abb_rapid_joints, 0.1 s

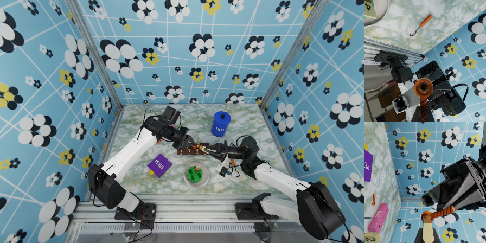R joints 25 68 27 40 -59 -91, 221 -47 246, 12 99 -1, 1 1 100, 8. L joints -33 87 85 -55 44 -97, 236 10 273, -5 -79 -61, 78 -42 47, 6. Camera -116 65 884, 62 0 -78, 0 -100 -1
T_ROB_R: MoveAbsJ [24.5,68.0,26.8,39.7,-58.7,-90.9], vmax, fine, tool0;
T_ROB_R: g_MoveTo 8.5;
T_ROB_L: MoveAbsJ [-33.3,86.6,85.0,-54.6,43.5,-96.8], vmax, fine, tool0;
T_ROB_L: g_MoveTo 5.5;

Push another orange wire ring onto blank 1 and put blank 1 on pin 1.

T_ROB_R: MoveAbsJ [24.5,68.2,26.8,40.0,-58.8,-91.0], vmax, fine, tool0;
T_ROB_R: g_MoveTo 0.0;
T_ROB_L: MoveAbsJ [-32.5,86.8,83.9,-53.3,46.7,-96.1], vmax, fine, tool0;
T_ROB_L: g_MoveTo 0.0;
